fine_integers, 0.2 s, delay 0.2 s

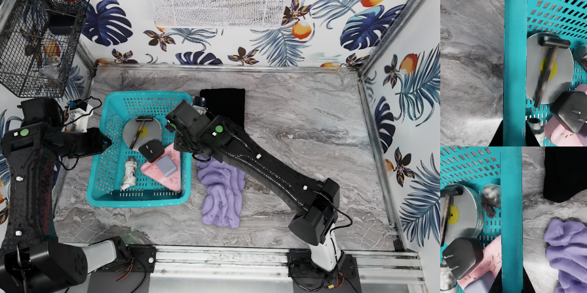R 318 107 202, 38 37 -85, 4 -92 -39, 13. L 303 342 207, 43 -26 -87, 9 -94 32, 13. Camera 1 -1 871, 41 2 -91, 3 -100 -1
31806,10729,20248,-26921,572,-5410,1313,30270,34152,20655,27665,2214,6020,1268

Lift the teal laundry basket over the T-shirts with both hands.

31659,14367,16883,-27399,1127,-5966,880,31391,38104,17188,27200,1319,5941,854
